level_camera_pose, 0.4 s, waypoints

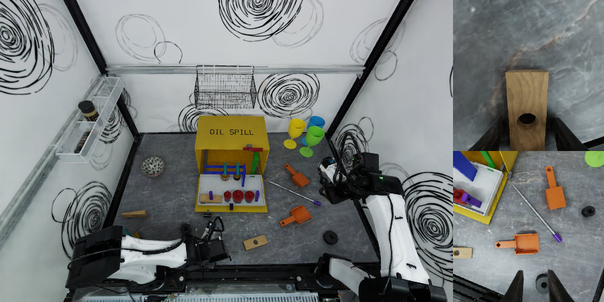R 372 672 367, -17 89 43, 93 0 37, 27. L -65 885 210, 12 94 32, 95 -1 -31, 55. Camera 901, 1 77 64, 100 -1 0
R593668342483589543593500537027 L484721303512594532595499469055

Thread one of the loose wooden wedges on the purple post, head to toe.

R593668342482588543592500538028 L484721303512594532595499469024
